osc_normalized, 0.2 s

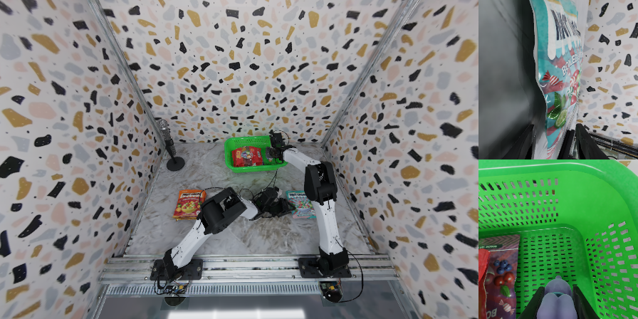R 606 -166 66, 66 -2 -75, -3 -100 0, 26. L 245 -220 27, 3 -93 -37, 2 -37 93, 41. Camera -57 64 791, 64 -2 -77, -1 -100 2

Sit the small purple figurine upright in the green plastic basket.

[0.000, 0.000, 0.000, 0.000, 0.000, 0.000, 0.57, -0.004, 0.044, 0.149, 0.035, 0.003, 0.060, -0.04]
